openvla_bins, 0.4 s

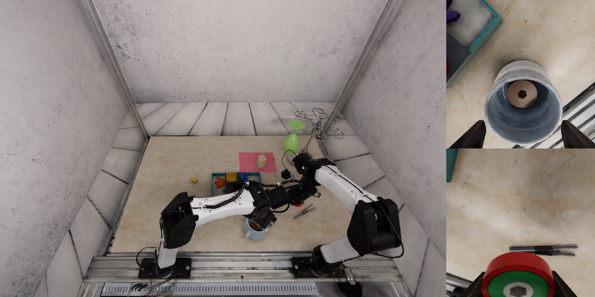R 333 229 843, 0 67 74, 86 -38 35, 62. L 146 288 770, 14 54 83, 72 51 -46, 71. Camera 886, 0 -67 -74

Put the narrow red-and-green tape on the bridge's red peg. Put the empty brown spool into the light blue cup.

103 111 116 129 125 123 56 110 113 119 134 122 117 193
